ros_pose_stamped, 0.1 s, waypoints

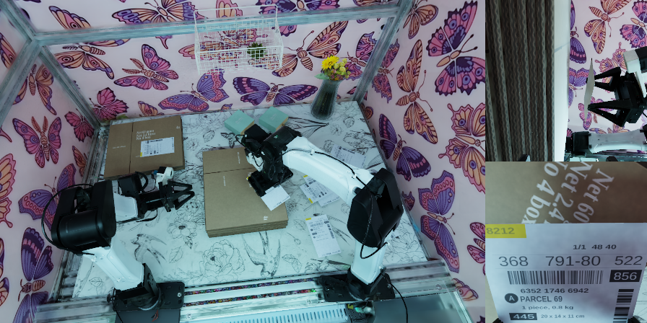R 284 -62 138, 4 5 -100, 54 -84 -2, 76. L 299 192 97, 25 -97 -6, 2 -6 100, 49. Camera -82 12 876, 53 0 -85, -4 -100 -3
right_pose: {position: {x: 0.2837, y: -0.0624, z: 0.1378}, orientation: {x: -0.959, y: -0.280, z: -0.027, w: 0.017}}
right_gripper: {position: 0.0758}
left_pose: {position: {x: 0.2992, y: 0.1921, z: 0.0970}, orientation: {x: 0.723, y: 0.096, z: 0.085, w: 0.678}}
left_gripper: {position: 0.0489}

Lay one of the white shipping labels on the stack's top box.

right_pose: {position: {x: 0.3121, y: -0.0153, z: 0.1276}, orientation: {x: -0.989, y: -0.147, z: -0.017, w: 0.011}}
right_gripper: {position: 0.0726}
left_pose: {position: {x: 0.2999, y: 0.1927, z: 0.0969}, orientation: {x: 0.725, y: 0.100, z: 0.085, w: 0.676}}
left_gripper: {position: 0.0479}
